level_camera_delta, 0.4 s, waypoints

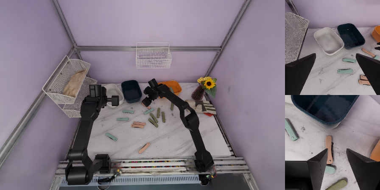R 60 795 603, -34 88 33, 66 -2 75, 39. L -227 610 467, 0 66 75, 100 1 0, 86. Camera 881, 1 77 63, 100 -1 0

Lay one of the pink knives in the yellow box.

R479511488497494498499
